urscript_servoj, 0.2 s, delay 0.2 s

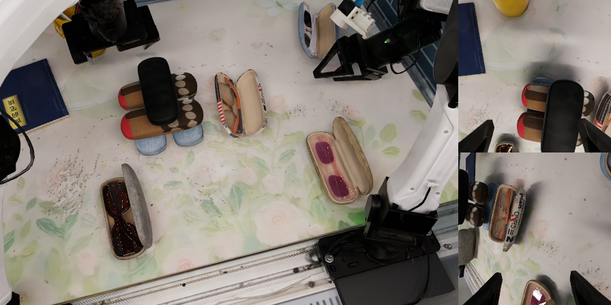R joints -26 103 69 -61 -44 -38, 319 -327 107, 25 67 -69, 25 -74 -63, 70. L joints -36 125 126 -76 -13 -43, 406 56 183, 34 4 -94, 14 -99 1, 88. Camera -143 -11 694, 50 -12 -86, -25 -97 -1
servoj([-0.4460, 1.7977, 1.1965, -1.0723, -0.7674, -0.6584]) # right
rq_move(53) # right
servoj([-0.6246, 2.1826, 2.1990, -1.3270, -0.2301, -0.7436]) # left
rq_move(2) # left

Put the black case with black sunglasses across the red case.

halt
